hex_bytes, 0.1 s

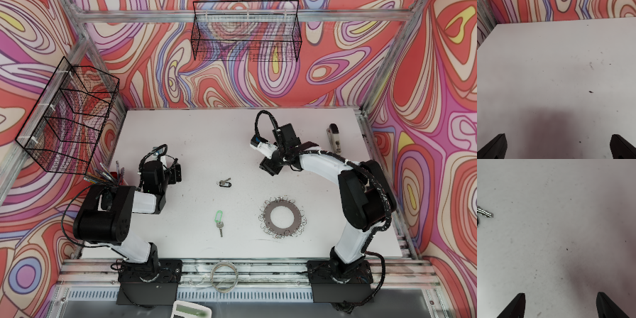R 88 838 561, -40 81 43, 55 -16 82, 60. L -306 860 559, -12 45 88, 99 10 9, 89. Camera 937, -2 83 56, 100 2 0

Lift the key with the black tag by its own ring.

8827AA83B8A87CF76E52C800800800800800800000
